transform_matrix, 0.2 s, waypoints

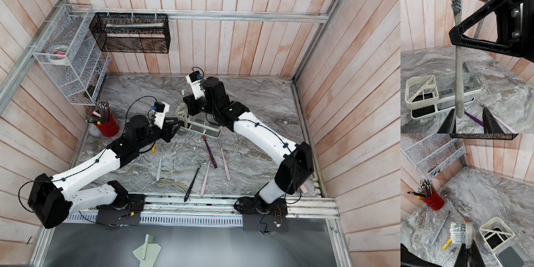R 339 27 294, 56 70 -44, 65 -71 -28, 4. L 268 60 240, 65 -71 -25, -65 -70 29, 30. Camera -198 -47 961, 50 2 -87, 3 -100 0
right matrix: 0.509 0.650 0.564 0.339 0.129 -0.706 0.696 0.027 0.851 -0.282 -0.444 0.294; gripper: 0.004
left matrix: 0.381 -0.654 0.653 0.268 0.020 -0.700 -0.713 0.060 0.924 0.285 -0.253 0.240; gripper: 0.030

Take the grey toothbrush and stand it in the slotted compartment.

right matrix: 0.495 0.601 0.628 0.376 0.110 -0.760 0.640 0.029 0.862 -0.247 -0.442 0.307; gripper: 0.000
left matrix: 0.504 -0.581 0.639 0.265 -0.041 -0.755 -0.655 0.070 0.863 0.304 -0.404 0.224
